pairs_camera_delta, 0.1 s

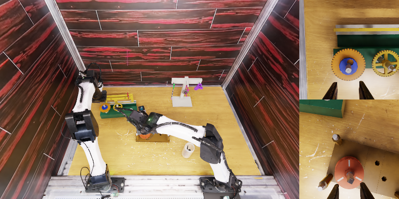R -30 161 833, -11 18 98, 97 -19 15, 30. L -312 11 918, -1 41 91, 100 -6 4, 27. Camera 885, -1 -63 -77

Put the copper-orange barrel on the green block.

R: position x=+0 y=+5 z=+9 rotation rx=-0.9 ry=-0.9 rz=+0.7 grip=+1 | L: position x=+0 y=+0 z=+0 rotation rx=-0.1 ry=+0.1 rz=-0.1 grip=+1
